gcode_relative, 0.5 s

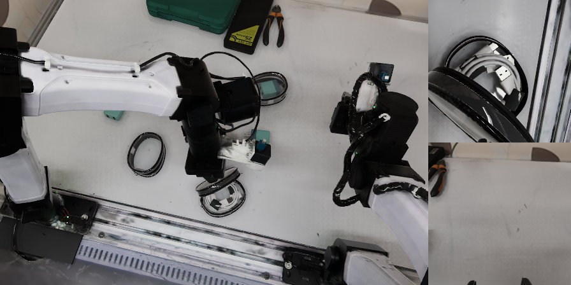R 340 -280 126, 91 6 -42, 7 -100 0, 28. L 124 -29 78, -27 -19 -94, -95 -11 29, 0. Camera -85 -81 698, 42 10 -90, 22 -98 0

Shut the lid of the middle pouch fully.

T1 G91 G1 X0.0 Y0.0 Z0.0 A0.0 B0.0 C0.0 S27.9
T2 G91 G1 X-20.6 Y-18.1 Z-25.4 A6.8 B-1.6 C13.4 S0.0
